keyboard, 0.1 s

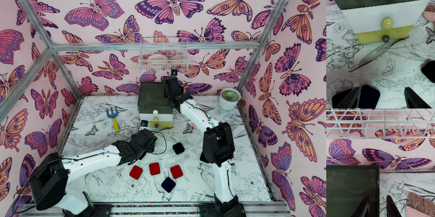R 51 657 693, 3 47 88, 100 -1 -2, 26. L -96 770 427, 14 69 71, 98 1 -20, 64. Camera 907, -1 77 64, 100 1 0

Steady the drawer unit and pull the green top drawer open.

R> x1 L> d8 r10 w16 i4 q2 x2
